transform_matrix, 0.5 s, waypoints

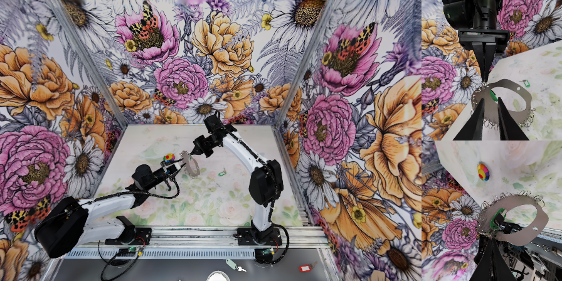R 319 11 230, -1 75 -66, -61 -53 -59, 2. L 277 59 213, 63 -78 -3, -65 -51 -57, 21. Camera -149 -83 875, 65 1 -76, 0 -100 0
right matrix: 0.793 -0.609 -0.009 0.319 -0.397 -0.529 0.750 0.011 -0.461 -0.591 -0.662 0.230; gripper: 0.002
left matrix: -0.425 -0.650 0.631 0.277 -0.375 -0.508 -0.776 0.059 0.824 -0.566 -0.028 0.213; gripper: 0.021

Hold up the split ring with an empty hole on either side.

right matrix: 0.773 -0.633 -0.042 0.314 -0.400 -0.538 0.742 0.008 -0.493 -0.557 -0.669 0.224; gripper: 0.000
left matrix: -0.425 -0.644 0.635 0.278 -0.377 -0.512 -0.772 0.058 0.823 -0.568 -0.025 0.216; gripper: 0.022
